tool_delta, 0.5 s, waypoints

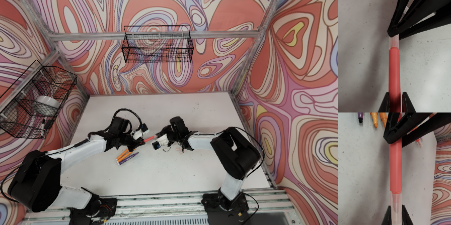R -68 718 414, -75 56 35, -30 -77 57, 14. L -153 714 372, 56 77 31, 50 -1 -87, 14. Camera 792, -1 78 63, 100 1 0

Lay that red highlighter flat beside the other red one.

R531503513499502498486 L508500500500502499486
